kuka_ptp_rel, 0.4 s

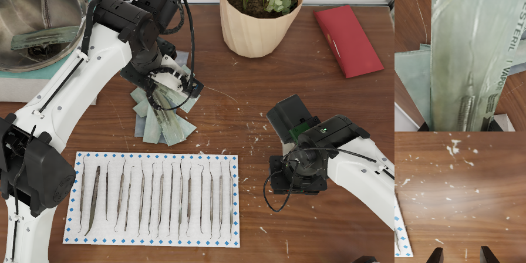R joints 28 81 57 -62 -1 29, 205 -198 88, -1 0 -100, -3 -100 0, 35. L joints -30 127 128 -76 -2 93, 425 74 157, 22 -8 -97, -81 53 -23, 47. Camera -2 -1 850, 40 -1 -92, -1 -100 1

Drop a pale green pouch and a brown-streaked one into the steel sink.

R: GRIP(35.6)
L: PTP_REL {A1 6.27, A2 -1.27, A3 0.01, A4 4.86, A5 1.08, A6 -1.93}
L: GRIP(2.2)
